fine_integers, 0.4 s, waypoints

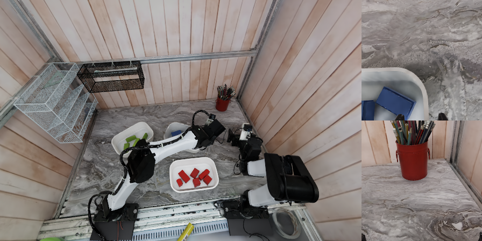R 371 -338 127, 98 -5 -18, -6 -100 -5, 95. L 361 -149 131, 68 -16 -72, -36 -92 -13, 29. Camera -88 -21 805, 63 1 -78, -1 -100 -3
37076,-33828,12696,24068,-1209,20105,9460,36080,-14861,13082,28313,-6181,11700,2946

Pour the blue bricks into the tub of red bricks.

37076,-33831,12695,24068,-1211,20105,9460,36237,-14663,11198,28840,-6271,11792,2986
